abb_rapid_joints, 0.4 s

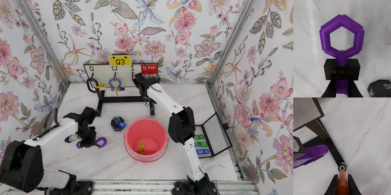R joints 33 131 128 -71 28 56, 463 -101 161, 46 -27 -85, -47 -88 2, 17. L joints -16 82 50 -57 1 -113, 217 238 72, 3 -2 -100, 99 11 2, 20. Camera -130 -55 880, 64 0 -77, 0 -100 1
T_ROB_R: MoveAbsJ [32.5,130.8,127.7,-70.7,28.1,55.9], vmax, fine, tool0;
T_ROB_R: g_MoveTo 16.7;
T_ROB_L: MoveAbsJ [-16.4,81.6,50.4,-57.4,1.2,-112.5], vmax, fine, tool0;
T_ROB_L: g_MoveTo 19.9;

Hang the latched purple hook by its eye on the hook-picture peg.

T_ROB_R: g_MoveTo 0.0;
T_ROB_L: MoveAbsJ [-16.1,80.3,51.0,-60.2,1.2,-112.2], vmax, fine, tool0;
T_ROB_L: g_MoveTo 0.0;
